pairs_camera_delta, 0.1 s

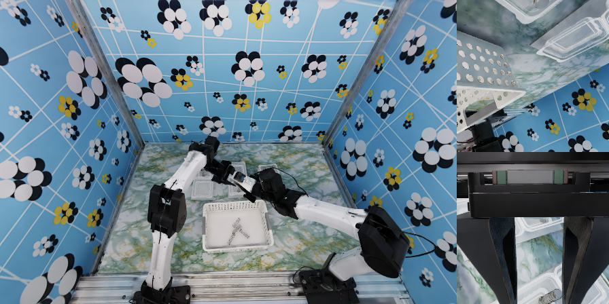R 48 131 805, -67 -14 73, 47 -84 26, 15. L 29 126 834, 72 54 44, 47 -84 27, 35. Camera 878, 1 -66 -75

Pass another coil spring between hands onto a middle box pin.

R: grip=-15 | L: position x=-21 y=-4 z=-13 rotation rx=+0.4 ry=+0.7 rz=+1.6 grip=+1
